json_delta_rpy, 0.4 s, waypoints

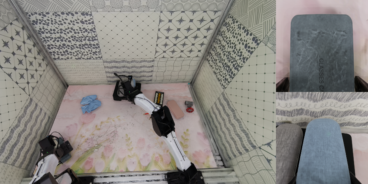R 595 -16 118, 82 -4 -57, -2 -100 4, 61. L 179 434 19, 38 29 -88, 60 -80 0, 90. Camera -79 -31 898, 63 -3 -77, -4 -100 1

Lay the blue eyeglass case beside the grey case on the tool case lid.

{"right": {"position": {"x": 12.8, "y": -8.6, "z": -14.0}, "rotation": {"roll": 1.3, "pitch": -4.1, "yaw": -3.4}, "grip": 0.21}, "left": {"grip": 0.99}}
